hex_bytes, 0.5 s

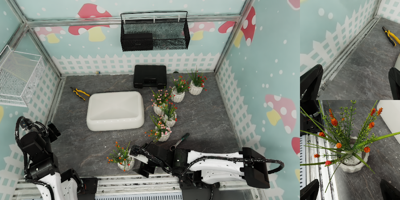R -51 834 217, -72 67 17, 23 0 97, 92. L -495 724 324, -55 37 75, 81 0 59, 91. Camera 957, 1 83 56, 100 -1 0

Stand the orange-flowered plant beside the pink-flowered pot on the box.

80C7FEA737F68117FF0017FB80080080080080000A
